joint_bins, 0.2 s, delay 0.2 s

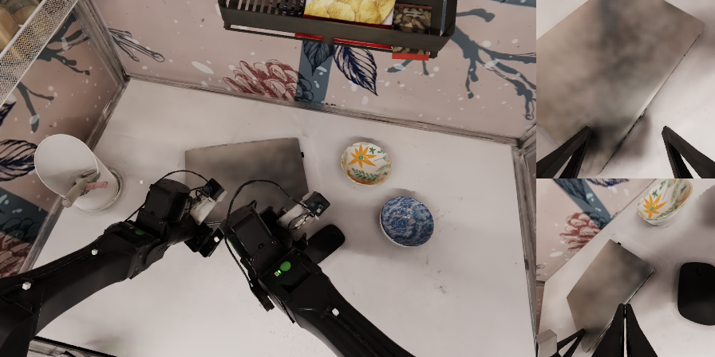R joints 54 114 83 -24 39 76, 378 18 118, 76 -2 -65, -40 -80 -44, 0. L joints -13 95 43 -2 12 15, 360 179 31, 50 -33 -80, -54 -84 1, 87. Camera 148 0 758, 42 9 -90, 21 -98 0

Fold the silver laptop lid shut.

128 128 128 129 128 128 1 127 128 128 128 126 128 255
